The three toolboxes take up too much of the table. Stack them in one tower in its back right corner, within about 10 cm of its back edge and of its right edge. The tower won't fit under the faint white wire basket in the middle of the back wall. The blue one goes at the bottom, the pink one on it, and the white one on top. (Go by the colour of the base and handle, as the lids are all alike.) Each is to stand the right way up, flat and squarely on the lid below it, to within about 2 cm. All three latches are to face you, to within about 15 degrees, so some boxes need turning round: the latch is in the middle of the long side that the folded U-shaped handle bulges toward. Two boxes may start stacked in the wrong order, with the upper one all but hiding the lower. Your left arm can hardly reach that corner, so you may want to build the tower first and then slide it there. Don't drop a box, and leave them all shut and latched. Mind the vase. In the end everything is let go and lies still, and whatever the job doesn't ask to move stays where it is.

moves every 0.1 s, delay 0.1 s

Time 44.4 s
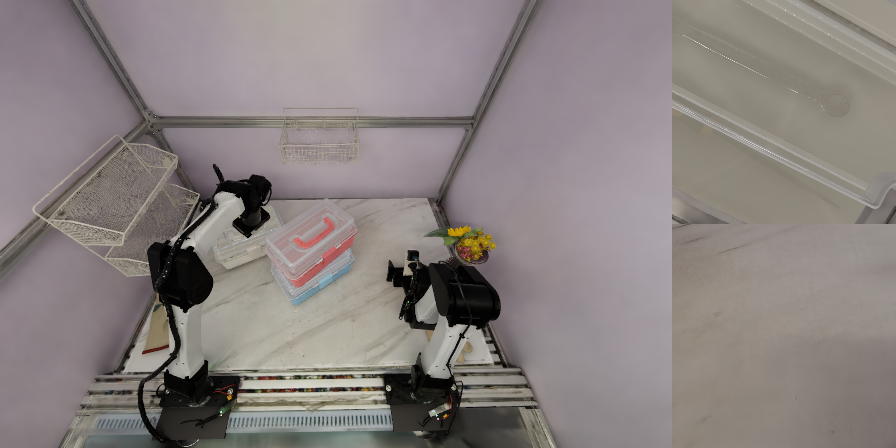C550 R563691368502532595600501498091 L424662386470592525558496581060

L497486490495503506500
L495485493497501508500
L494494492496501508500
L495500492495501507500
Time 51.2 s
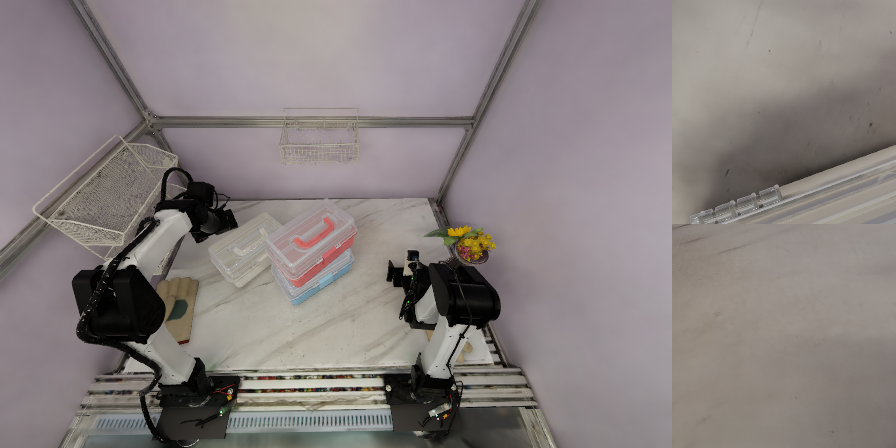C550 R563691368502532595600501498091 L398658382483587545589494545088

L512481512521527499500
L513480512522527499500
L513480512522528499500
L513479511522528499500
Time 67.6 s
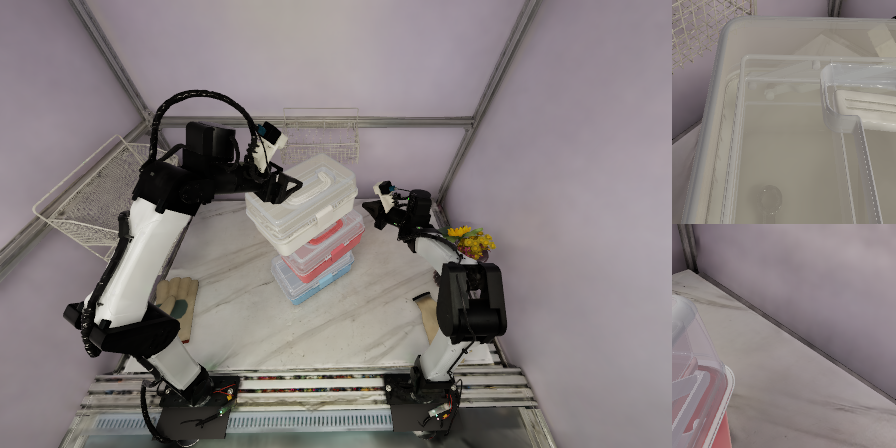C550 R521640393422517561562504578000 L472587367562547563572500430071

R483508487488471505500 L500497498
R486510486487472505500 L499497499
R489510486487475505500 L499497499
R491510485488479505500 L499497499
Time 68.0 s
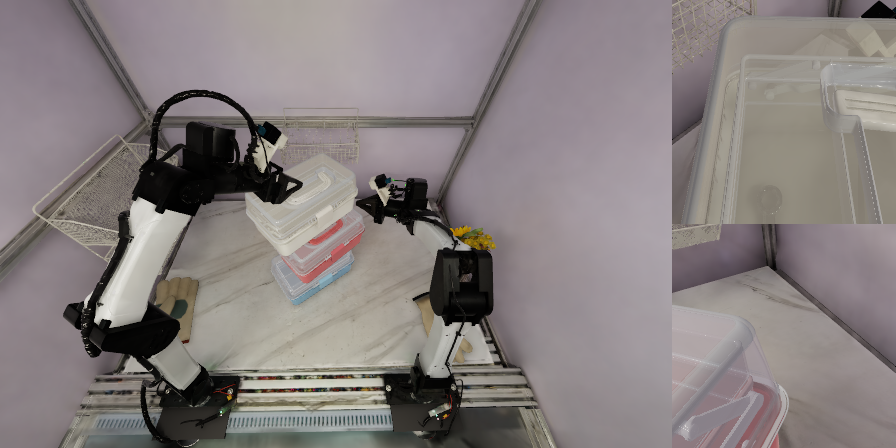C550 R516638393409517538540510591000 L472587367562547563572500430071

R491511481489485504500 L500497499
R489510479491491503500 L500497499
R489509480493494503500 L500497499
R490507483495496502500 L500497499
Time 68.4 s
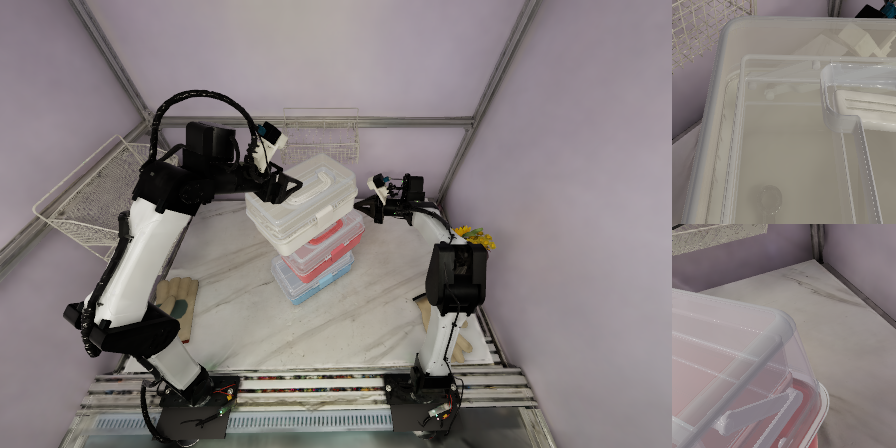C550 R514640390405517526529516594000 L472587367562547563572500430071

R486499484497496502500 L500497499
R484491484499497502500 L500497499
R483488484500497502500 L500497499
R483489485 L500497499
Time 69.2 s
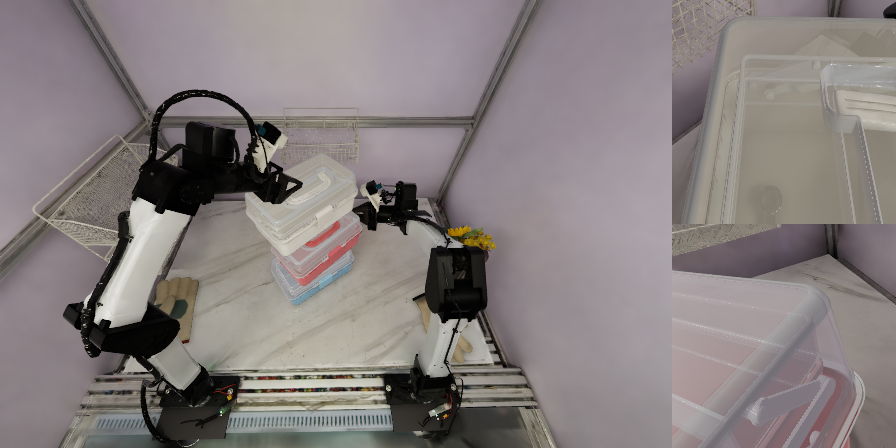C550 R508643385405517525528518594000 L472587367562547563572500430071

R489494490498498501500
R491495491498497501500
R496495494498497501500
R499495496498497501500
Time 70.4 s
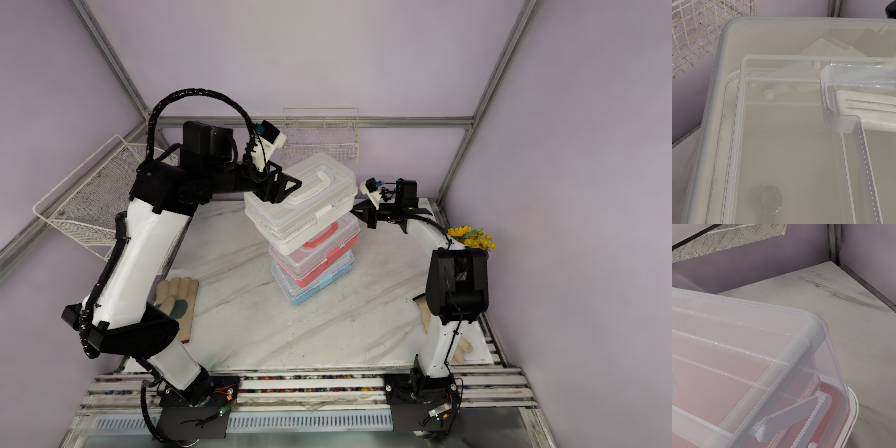C550 R508639385405517525527516595000 L472586366562546564572500430071

R501507498496498502500
R500507498496497502500
R500508498495497501500
R500508498495498501500
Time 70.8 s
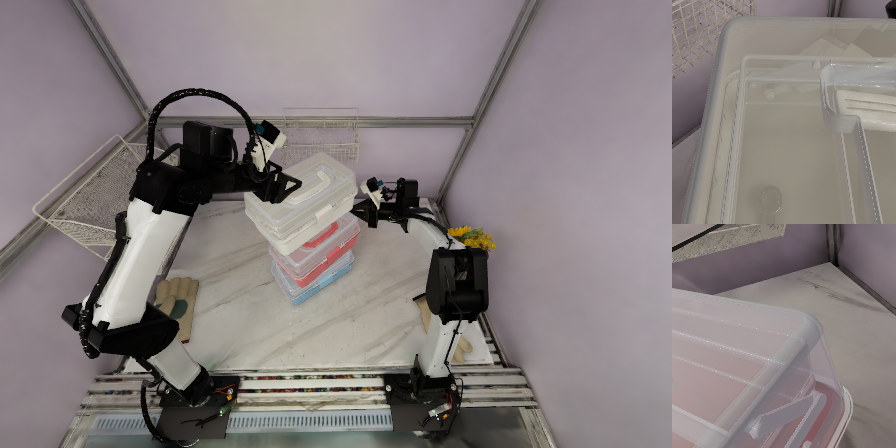C550 R509639385404516524527516595000 L472586366562546564572500430071

R500507499496498501500
R501502499
hold
hold
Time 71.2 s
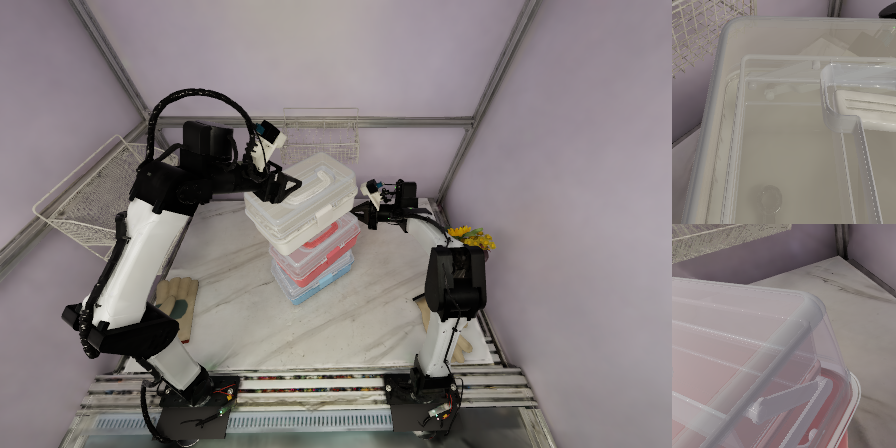C550 R509641385404516522525521595000 L472586366562546564572500430071

hold
hold
hold
hold
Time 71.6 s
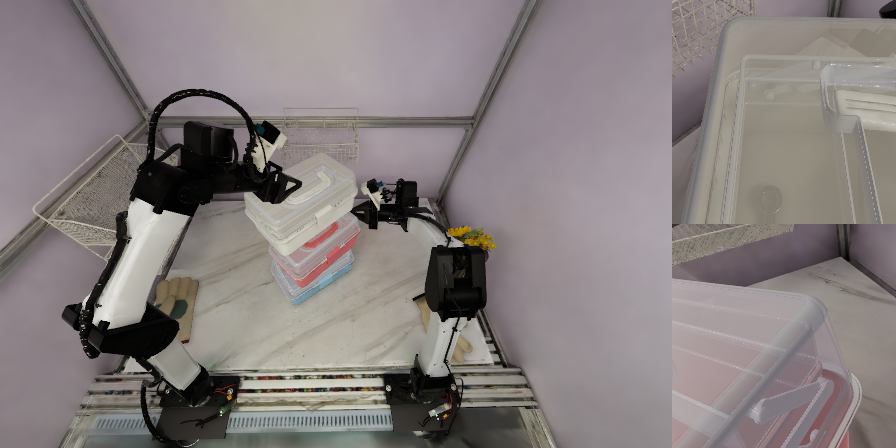C550 R509641385404516522525521595000 L472586366562546564572500430071

R497500495
R494500489
R490501485
R489498483
R487490485
R484487486503501500500
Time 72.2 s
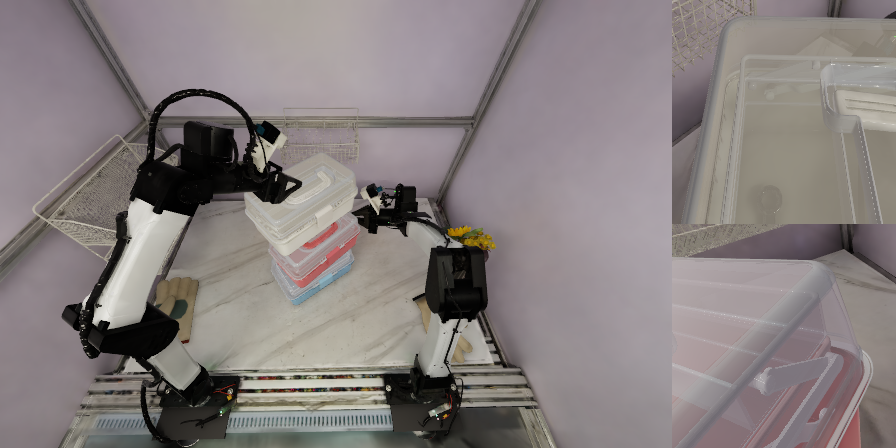C550 R508644383404516522525523594000 L472586366562546564572500430071

R484489487
R485490487
R487490489
R490491490
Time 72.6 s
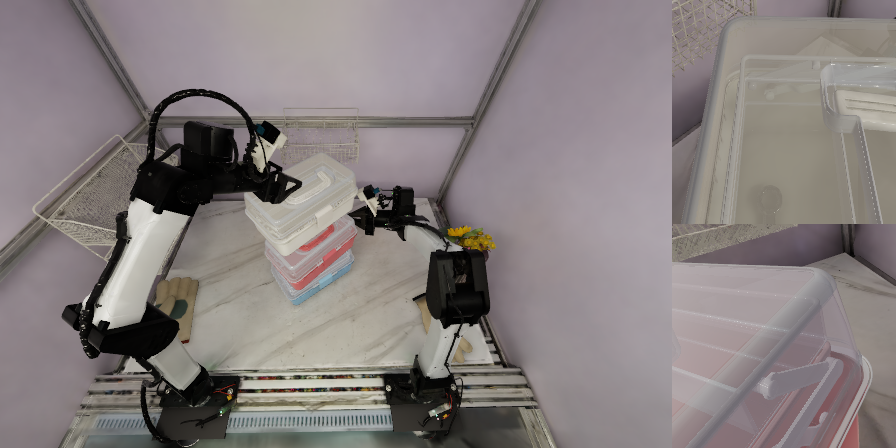C550 R506643381404516523526521594000 L472586366562546564572500430071

R496491495
R501491498
R502491499
R504491501
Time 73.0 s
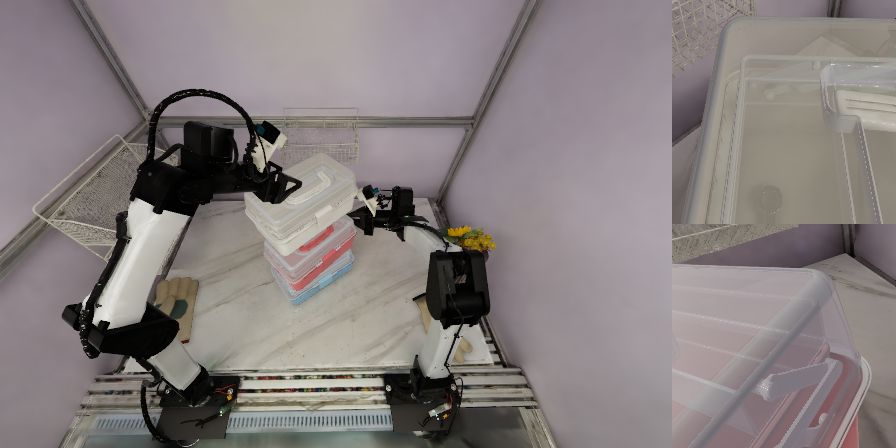C550 R505643381404516523526522594000 L472586366562546564572500430071

R505492502
R506495503
R508498504
R508502504
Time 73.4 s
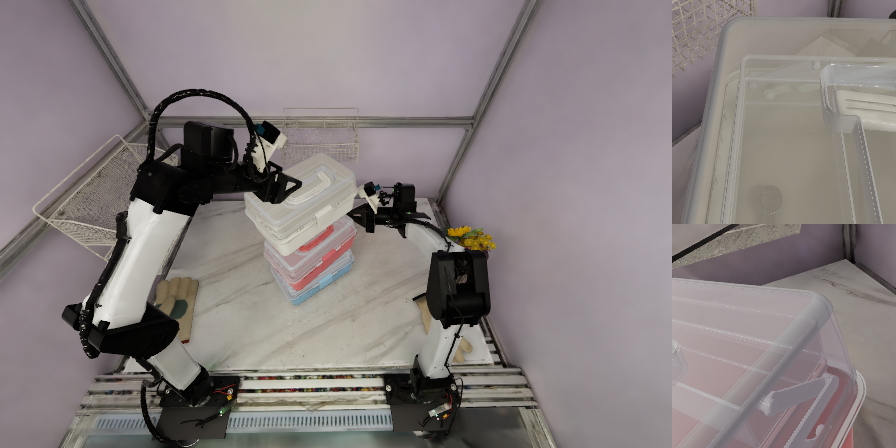C550 R506640382404516522525520595000 L472586366562546564572500430071

R505503503
R503502501
hold
hold
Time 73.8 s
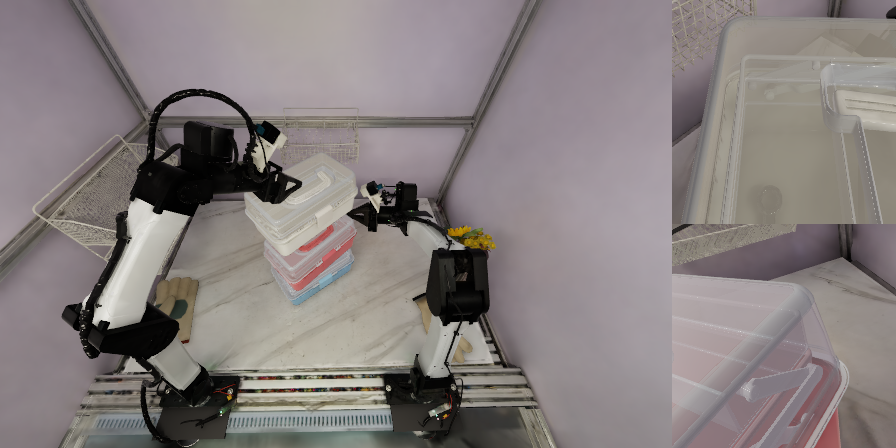C550 R508641383404516522525521595000 L472586366562546564572500430071

hold
hold
R504499503502503499500 L504508495
R508500506503507498500 L509516491500499500490
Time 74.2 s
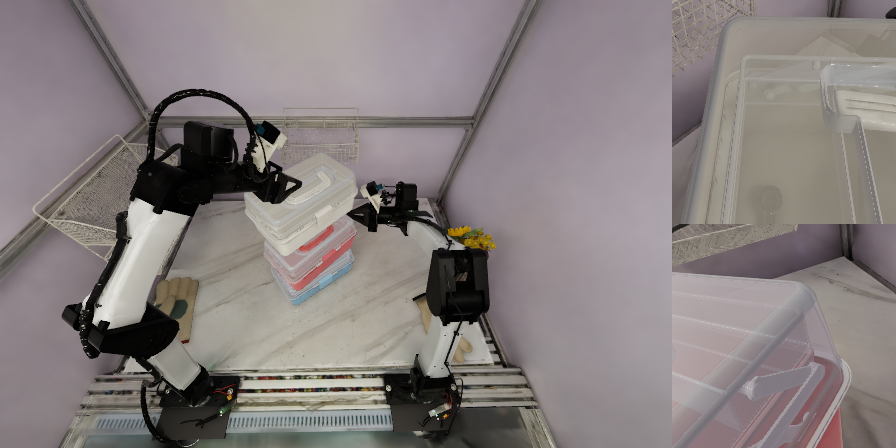C550 R508641383404516522525521595000 L472587367562546564572500430071

R515500512506513496500 L506522491
R521501515509519495500 L504518493502498499490
R525499514510523494514 L499508500505497497490
R527492513513525494506 L496508502504496498490
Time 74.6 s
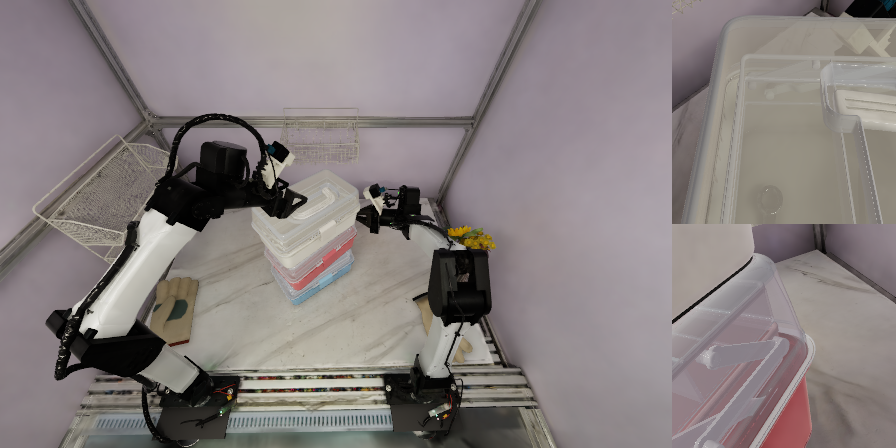C550 R512645385407518531535518592001 L474597363562549561570499429071

R528489510512527494500 L496508504503496499490
R528491506511528495500 L496509505501496500490
R529495501508529495505 L496507504500496501490
R530497498507530496506 L496507504500497502490
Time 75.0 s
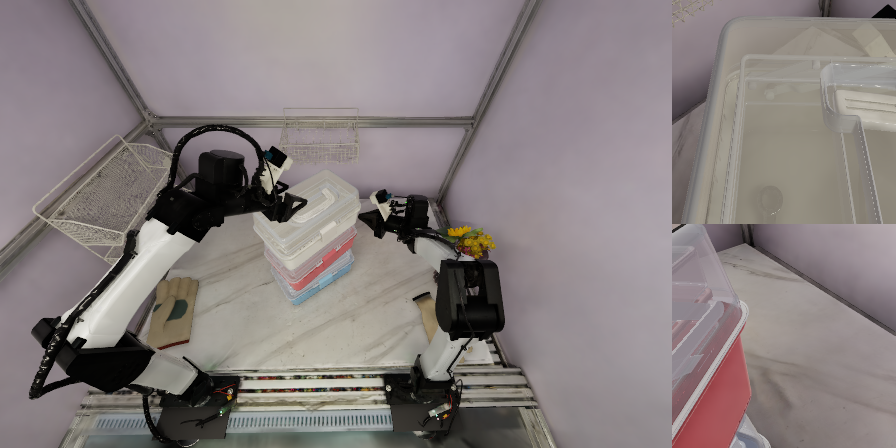C550 R520648386417522552555510583003 L474598363563545563571499429071

R531497496506530497507 L496507504499497502521
R532497494505531497500 L496507504499497502521
R534498493505531498506 L496507504499497503519
R534499491505531498500 L495520501494497506500
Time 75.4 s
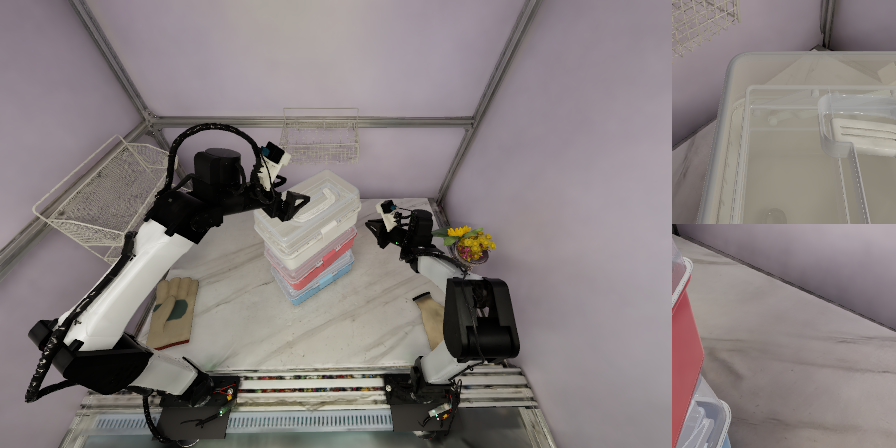C550 R527652382434526570574507567010 L475593364565538566571501429090

R535502490504531498508 L490524496490497508500
R535504489504531498506 L484519490489497508500
R535505490504529499514 L476510481490498507500
R532506490505526499511 L470502474491499506500
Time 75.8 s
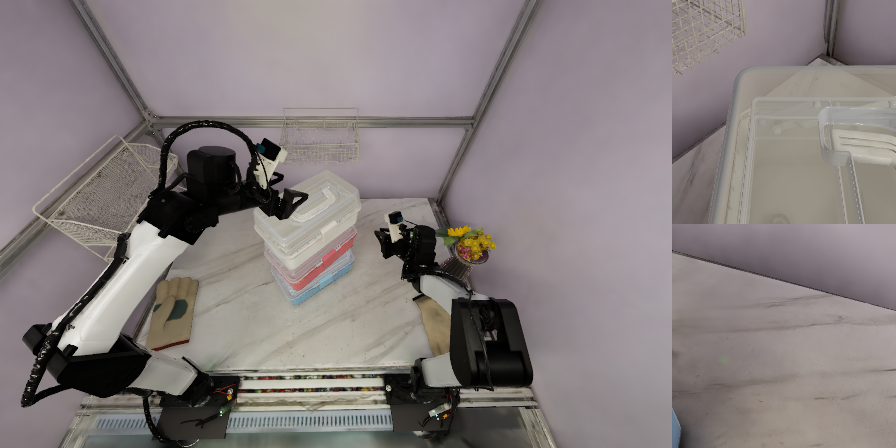C550 R535657378453529583588505548018 L474591363564537567572502430090

R529505491505524499506 L463498469491499506500
R528509490505522499519 L459502466492500506500
R529511490505520499519 L459512465491501506500
R530515489505519500510 L459523466489502506500
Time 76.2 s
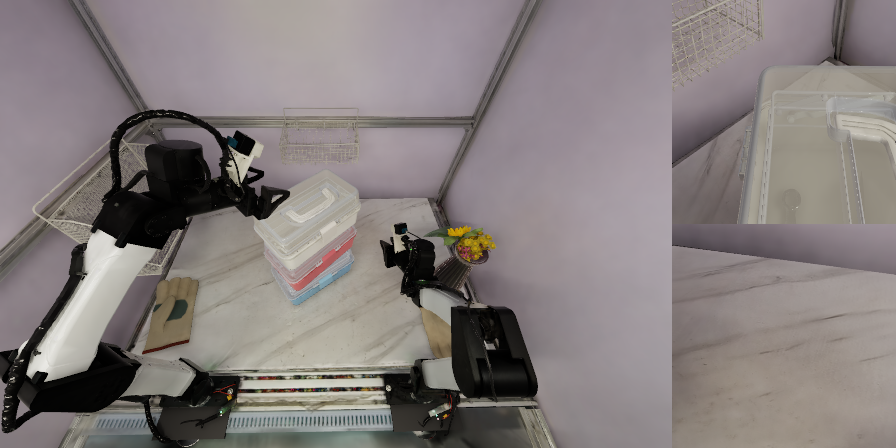C550 R544666374473533590596503527042 L462583356562536570574502433090

R523506494506515500500 L473530476488503507500
R523510495506514500520 L476534477487503507500
R526514494505515500520 L474536477487504506500
R530522491504516500511 L465536473487503506500
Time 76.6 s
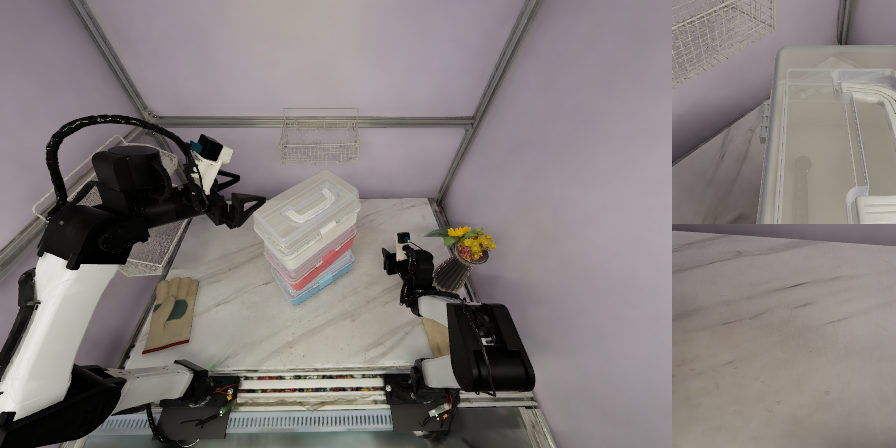C550 R549673371483534593598502517061 L452581349562536570574504433090

R524514493504513500500 L474530475489503505500
R523512496506512500520 L479532472489505504500
R523512498508512500520 L478539472489506503500
R526521496507512500511 L471545473487505503500
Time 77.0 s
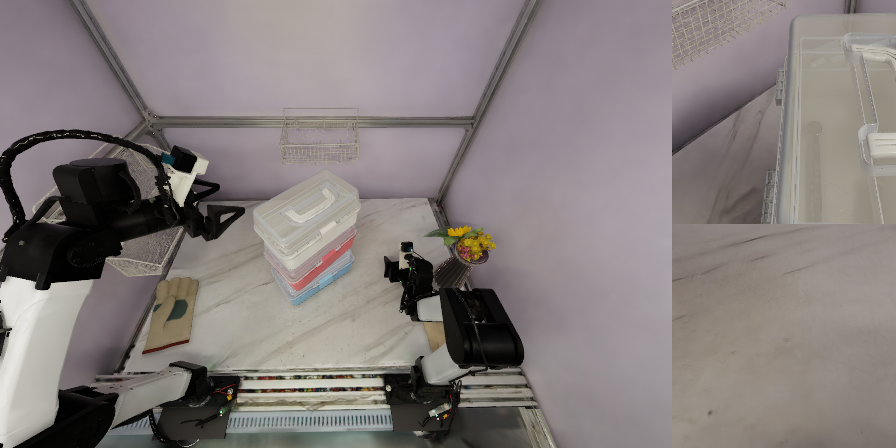C550 R555682368491537592600501509075 L443582344561536571575505434090

R522515497506510500506 L481553476489506502500
R517500501509508500506 L495559479490508500500
R512489506511505500500 L503565483490509499500
R509488504510505500500 L504560490493508499493
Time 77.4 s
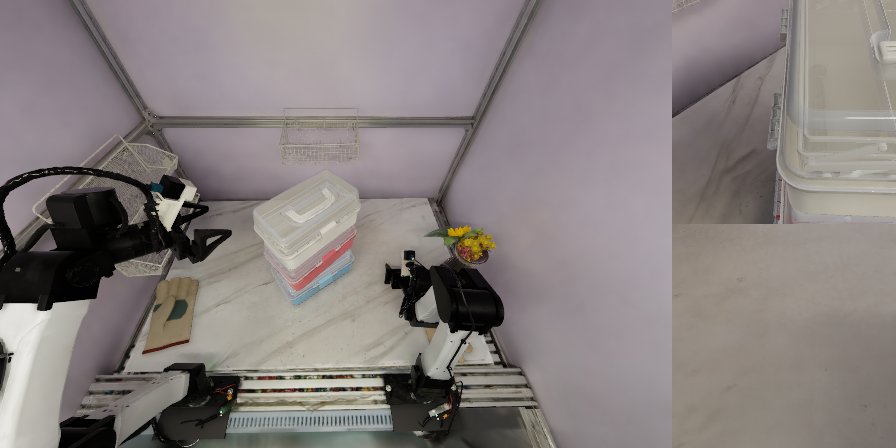C550 R560694367497539592600501502091 L434596337561540568574504433090

R507489502508504500500 L505555494496506499493
R505486502508504500500 L506554496497506498495
R505486501507504500500 L505539497497505499500
R505489500505504500500 L505538497497505499500
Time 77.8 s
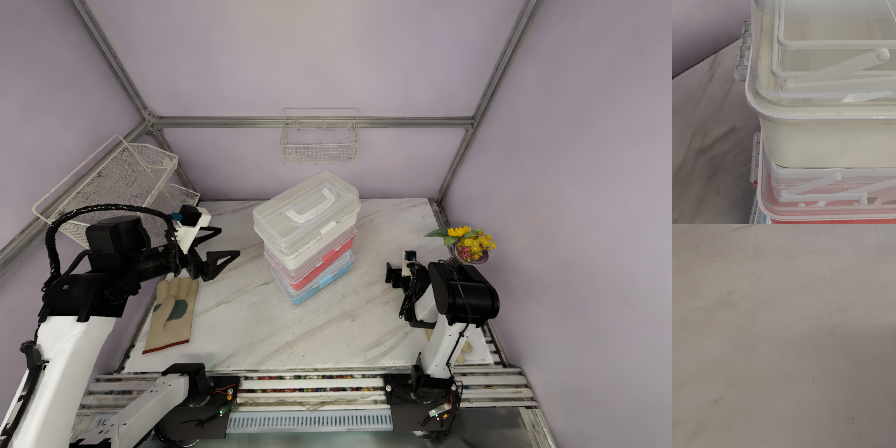C550 R561693368498536593600501501091 L435611335564540565571502429084

R505490499504504500500 L505542497497504498500
R504492498503503501500 L505555495495504498500
R503494498503502500500 L504542495494504499500
R502494500 L504539496495504498492
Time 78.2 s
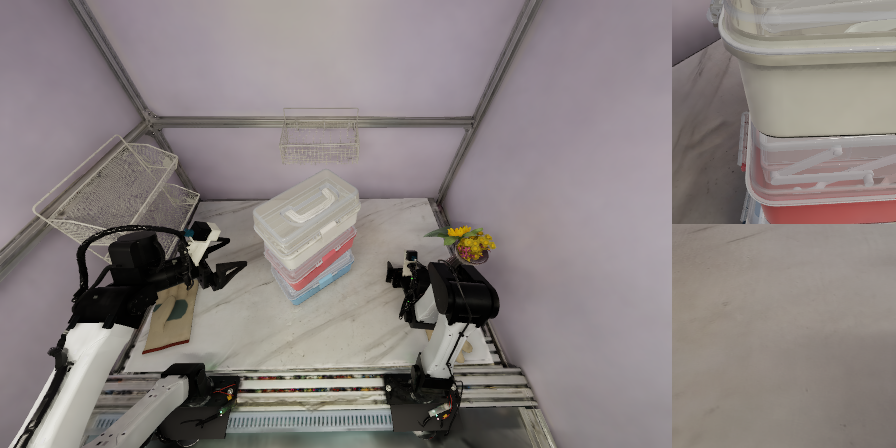C550 R562692368500534594600501500091 L436622335566538564569503427084

R502495501 L505542496496504498492
R501498501 L506557494495504498500
L504544494494504499500
L505541495495504499500
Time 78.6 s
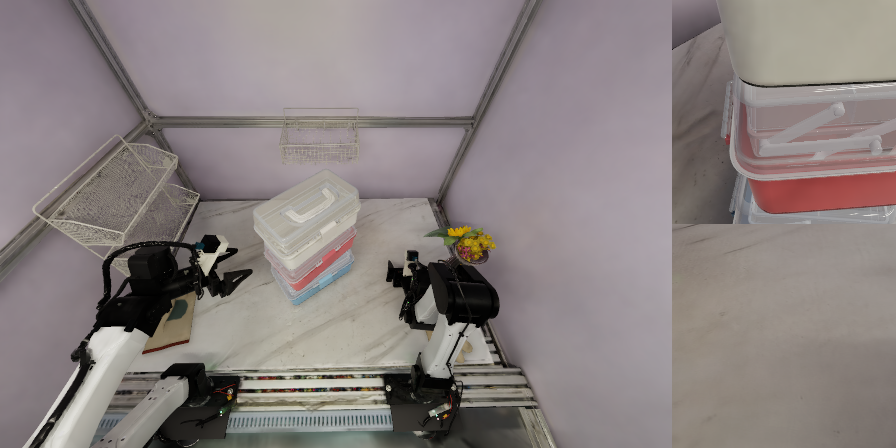C550 R562691368501532595600501499091 L437634335568537563567502426077

L506541495497504498500
L507556493495505498500
L505545493494504499500
L505540494496504498492
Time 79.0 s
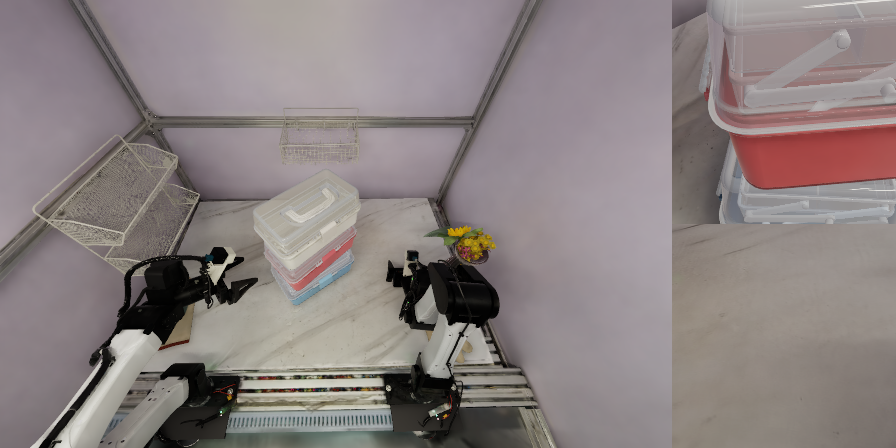C550 R562691368501532595600501499091 L438643335570535563566503425077

L506542494497505498492
L507555492495505498500
L506544492494505499500
L507541495495504499500
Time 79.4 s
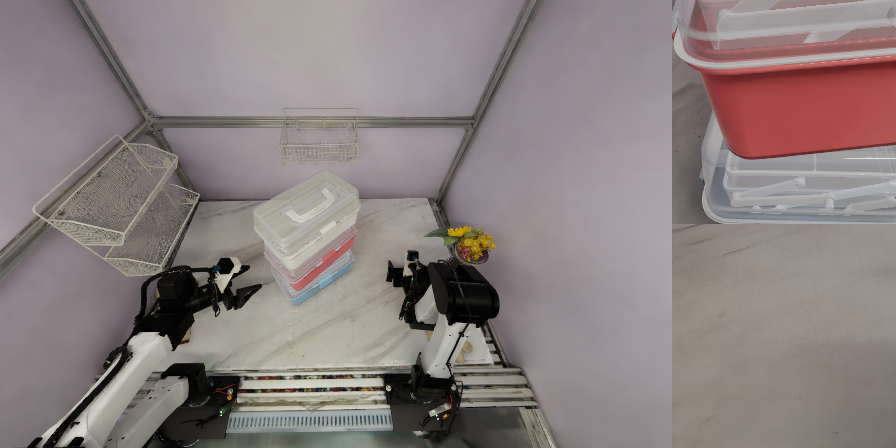C550 R562691368501532595600501499091 L439656335572533561564503423070

L509542496497504499500
L511552494496505499500
L509542493495504499500
L510535499497502499500
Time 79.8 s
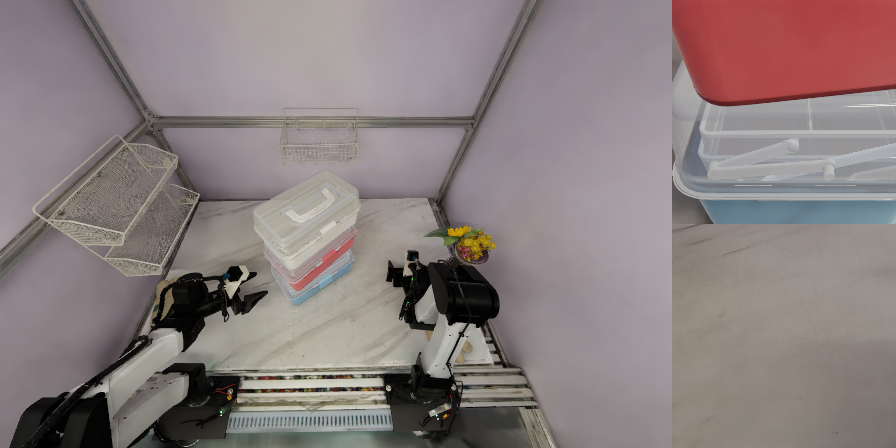C550 R562691368501532595600501499091 L441668335573534559562502422070

L513528502
L514534503497501499500
L510533502495500500500
L506524503
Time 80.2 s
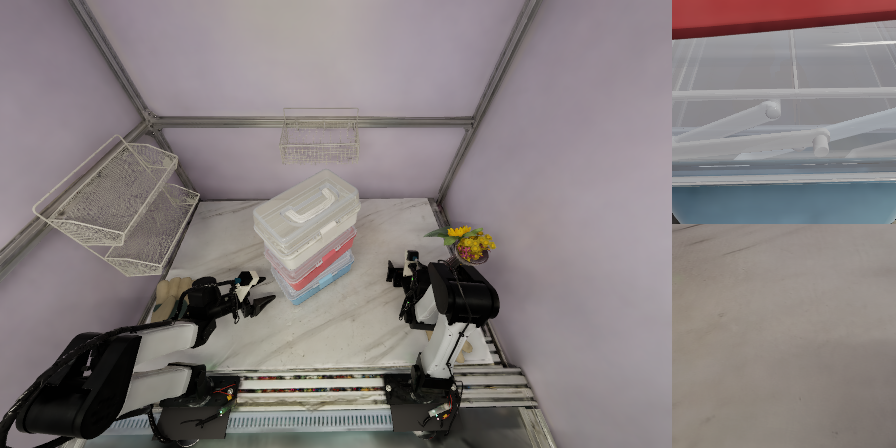C550 R562691368501532595600501499091 L446677336576533556559501420070

L505520502
L505522499496498500500
L504524497494498501500
L503523495493499501500
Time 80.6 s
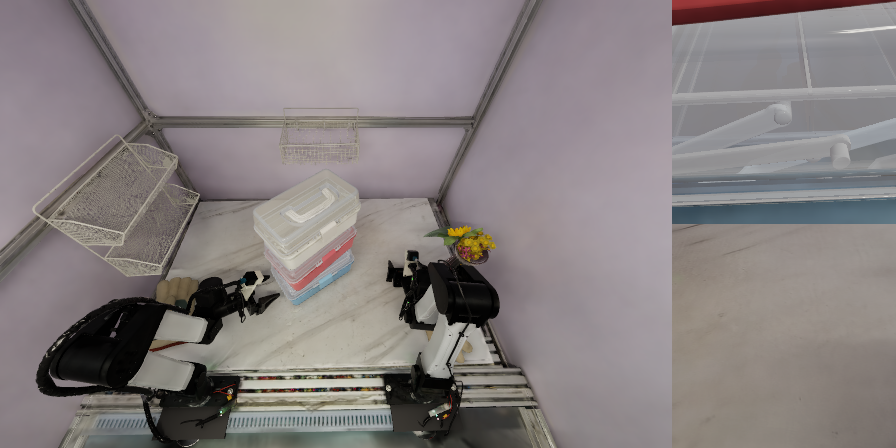C550 R562691368501532595600501499091 L448679339576530558560504420070

L502523495492499501500
L502524495491499501500
L503526494490499501500
L502523494490499501500
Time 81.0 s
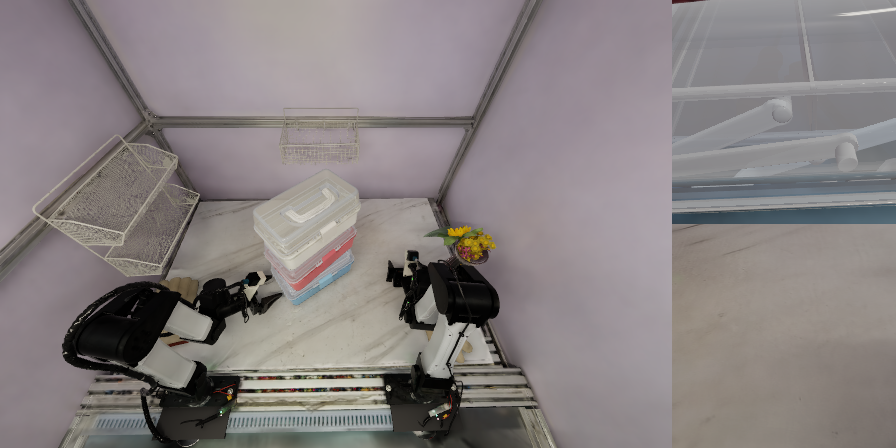C550 R562691368501532595600501499091 L449681340576528559560505420070

L500520494491499502500
L499518493491499502500
L499519493490499502500
L499520492490500502500
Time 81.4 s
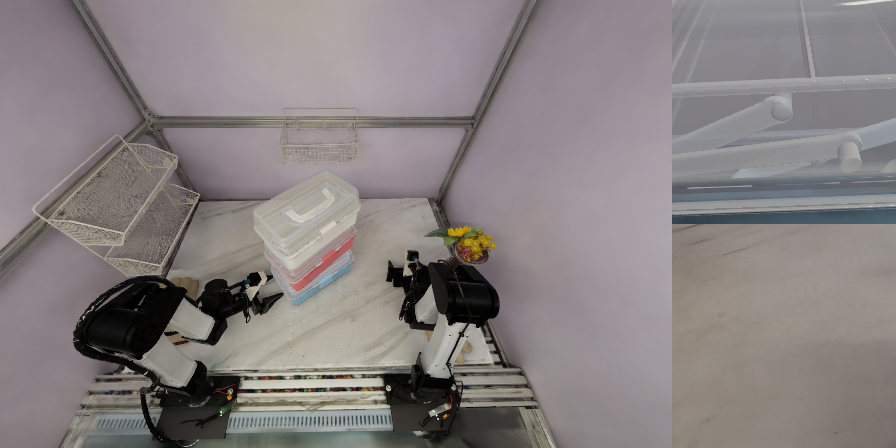C550 R562691368501532595600501499091 L450682340576528559560505420070

L499520492490500502500
L499519492490500502500
L499517493491500501500
L499512494494500501500
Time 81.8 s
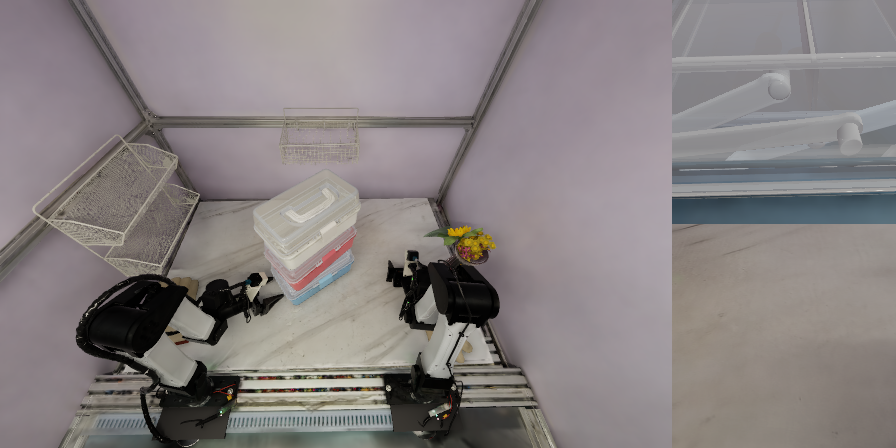C550 R562691368501532595600501499091 L450684340575531558560503420070

L500508496496500501500
L500503497
hold
hold
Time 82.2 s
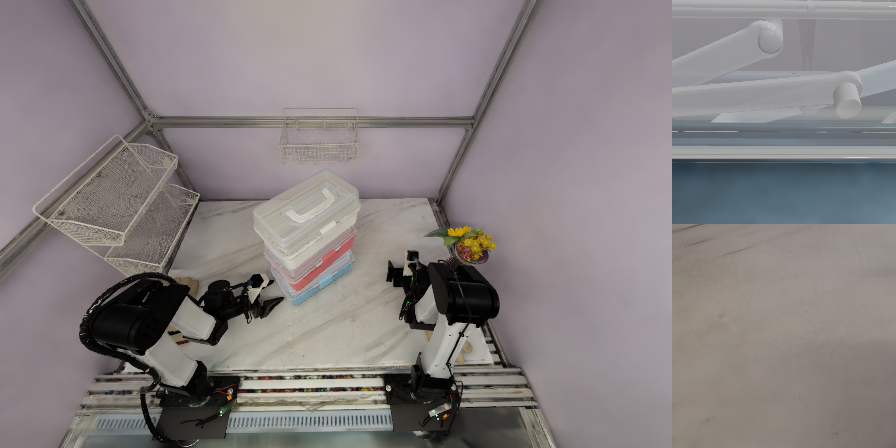C550 R562691368501532595600501499091 L449687338575535556560499420070

hold
L500498500
L500498500
L500497501
L500497501
L500497501
hold
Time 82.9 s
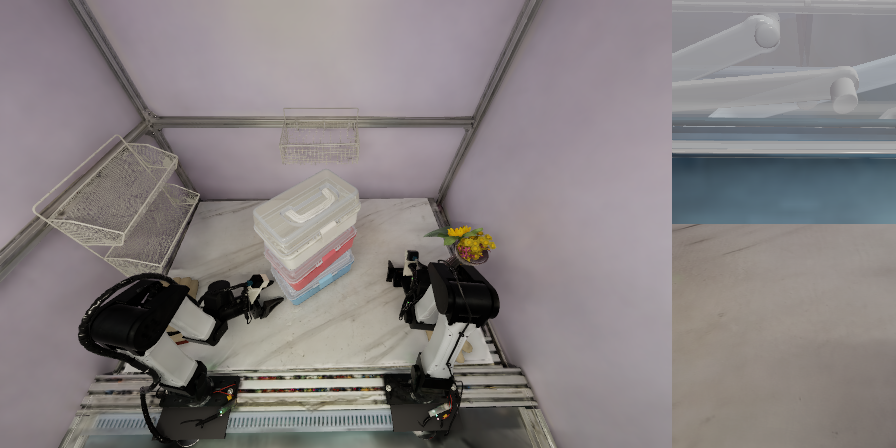C550 R562691368501532595600501499091 L449687338575535556560499420070

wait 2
L503499503
L507499506
L510499508
L511500511
L511501513
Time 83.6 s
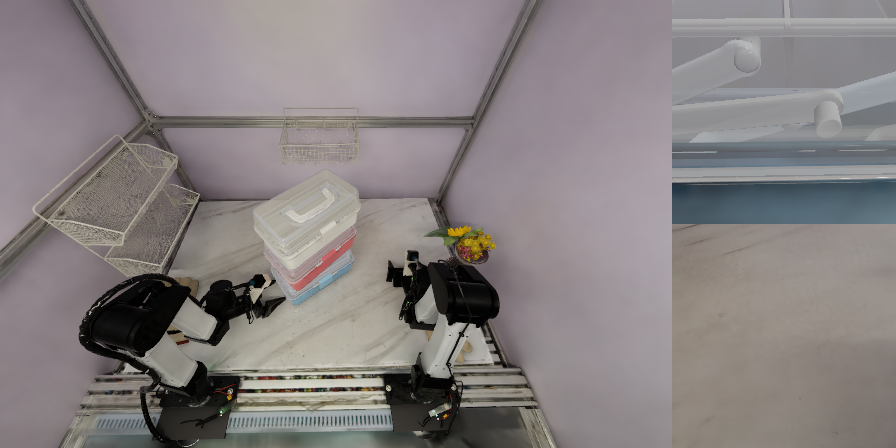C550 R562691368501532595600501499091 L452686339576534556559500420070

L512502514
L515502517499499499500
L520501519
L528499526501502498500
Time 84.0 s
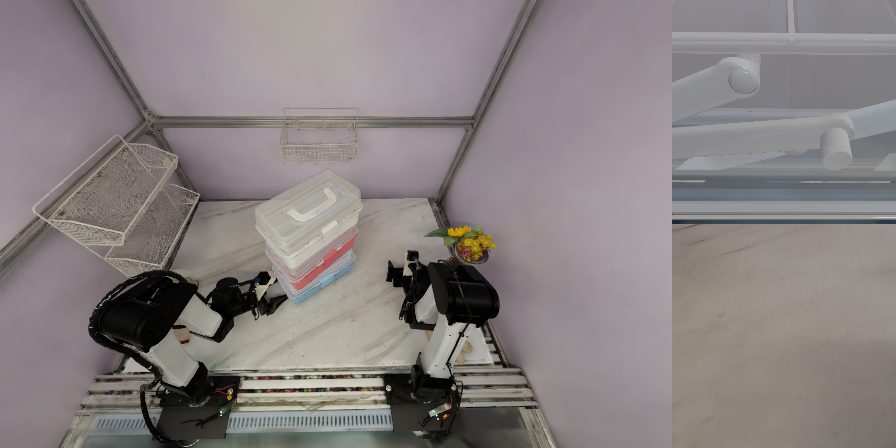C550 R562691368501532595600501499091 L455687341575535556560500420070

L533497531502503498500
L537496535502503498500
L539496535501503498500
L530497527
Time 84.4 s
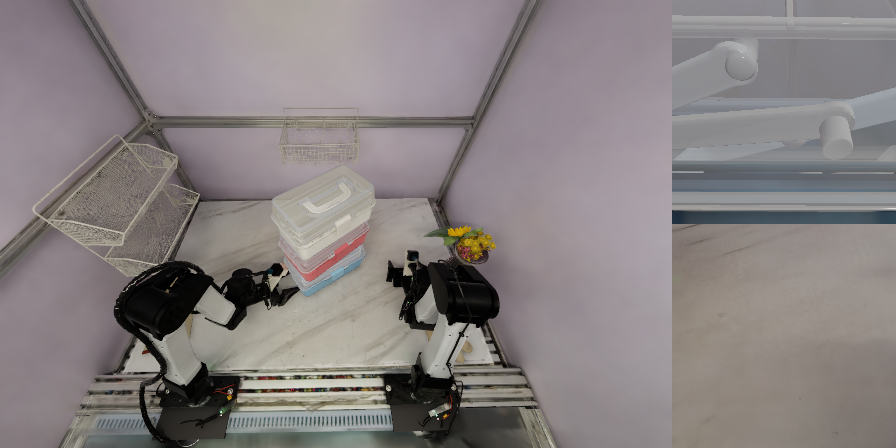C550 R562691368501532595600501499091 L464688349577534553557500418070

L531498526501502498500
L532501526500502498500
L529502524
L533501525500503498500
